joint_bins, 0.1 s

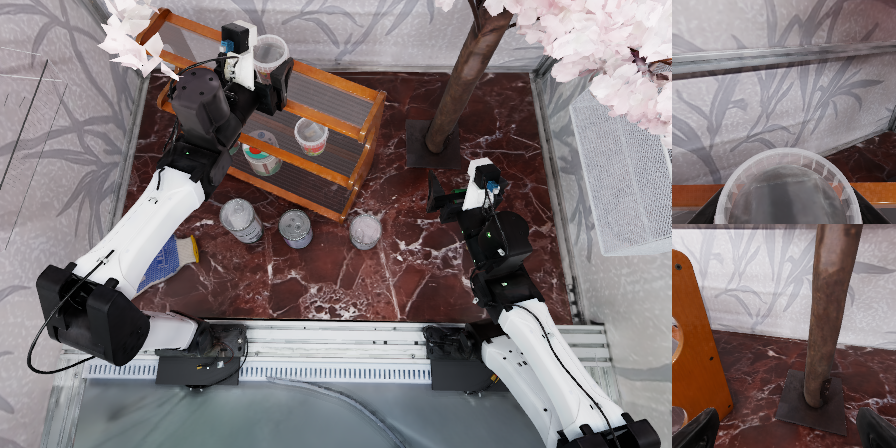R joints 15 49 21 18 3 0, 321 -231 224, 97 19 -16, 20 -98 1, 92. L joints -19 90 72 13 5 0, 481 121 347, 91 -41 -9, -41 -91 0, 69. Camera 20 -3 855, 29 1 -96, 1 -100 0

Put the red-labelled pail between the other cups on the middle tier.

128 128 128 128 128 128 255 128 128 128 128 128 128 78
